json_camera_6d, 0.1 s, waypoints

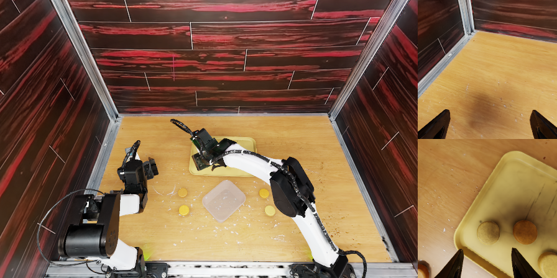R -26 87 963, -25 17 95, 87 -39 30, 55. L -287 99 929, -28 -42 86, 95 -26 18, 89. Camera 885, -1 -62 -78
{"right": {"position": [-0.026, 0.087, 0.963], "rotation": [-0.423, -0.905, 0.053, 0.870, -0.389, 0.304], "gripper": 0.055}, "left": {"position": [-0.287, 0.099, 0.929], "rotation": [-0.148, -0.870, -0.469, 0.948, -0.261, 0.184], "gripper": 0.089}}

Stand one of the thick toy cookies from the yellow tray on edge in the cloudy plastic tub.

{"right": {"position": [-0.020, 0.106, 0.965], "rotation": [-0.450, -0.883, 0.134, 0.868, -0.397, 0.299], "gripper": 0.055}, "left": {"position": [-0.287, 0.099, 0.929], "rotation": [-0.148, -0.870, -0.469, 0.948, -0.261, 0.184], "gripper": 0.089}}
